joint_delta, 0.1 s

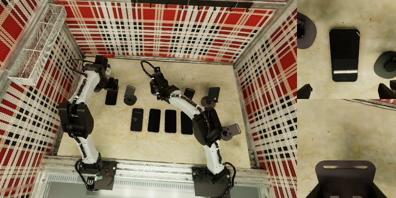R joints 36 130 102 -20 16 14, 504 9 82, 68 16 -72, 26 -97 3, 58. L joints -1 117 102 -65 0 -1, 438 303 113, 18 -1 -98, 0 -100 1, 94. Camera 5 40 915, 42 2 -91, 6 -100 1

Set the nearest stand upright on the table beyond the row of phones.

R497501494541493495475 L500500500500500500499
